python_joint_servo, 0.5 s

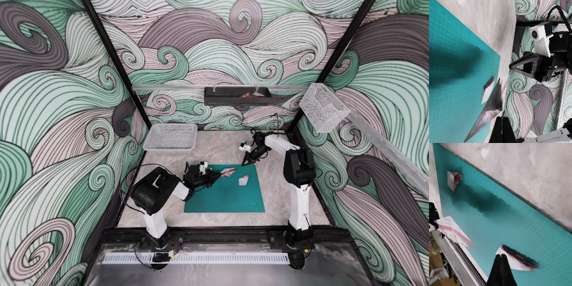R joints 11 131 103 -71 -39 -16, 381 -124 72, -22 60 -77, 33 -70 -63, 0. L joints -29 107 27 60 34 -80, 304 27 84, 41 -87 -27, 13 -24 96, 1. Camera -58 59 800, 65 0 -76, 0 -100 0
right.servo_j([0.192, 2.282, 1.803, -1.235, -0.679, -0.271])
right.gripper.move(0.000)
left.servo_j([-0.500, 1.861, 0.473, 1.052, 0.585, -1.400])
left.gripper.move(0.001)

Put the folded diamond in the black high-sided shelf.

right.servo_j([0.141, 2.145, 1.563, -1.048, -0.893, -0.135])
right.gripper.move(0.040)
left.servo_j([-0.322, 1.565, 0.454, 0.768, 0.832, -1.340])
left.gripper.move(0.000)
